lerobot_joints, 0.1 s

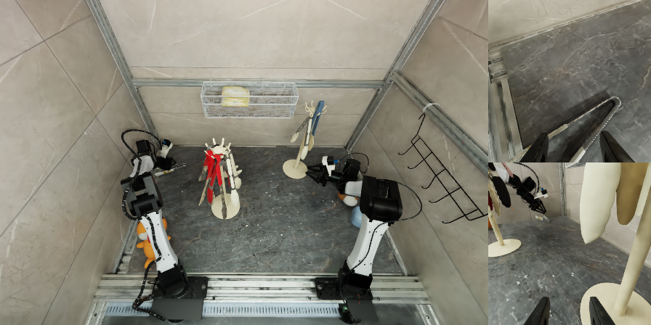R joints -13 126 68 39 -81 -18, 476 -247 125, 38 92 -6, 93 -38 -2, 37. L joints 24 140 116 -33 28 36, 576 471 63, 64 -24 -73, -36 -93 -1, 47. Camera -114 72 885, 64 0 -77, 1 -100 1
{"right_j1.pos": -13.2, "right_j2.pos": 126.2, "right_j3.pos": 67.7, "right_j4.pos": 38.9, "right_j5.pos": -80.9, "right_j6.pos": -18.4, "right_grip.pos": 40, "left_j1.pos": 23.7, "left_j2.pos": 139.9, "left_j3.pos": 115.7, "left_j4.pos": -32.7, "left_j5.pos": 28.0, "left_j6.pos": 36.4, "left_grip.pos": 50}

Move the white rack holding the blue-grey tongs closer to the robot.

{"right_j1.pos": -15.4, "right_j2.pos": 129.7, "right_j3.pos": 76.4, "right_j4.pos": 22.6, "right_j5.pos": -81.0, "right_j6.pos": -28.6, "right_grip.pos": 40, "left_j1.pos": 23.7, "left_j2.pos": 139.9, "left_j3.pos": 115.7, "left_j4.pos": -32.7, "left_j5.pos": 28.0, "left_j6.pos": 36.4, "left_grip.pos": 51}
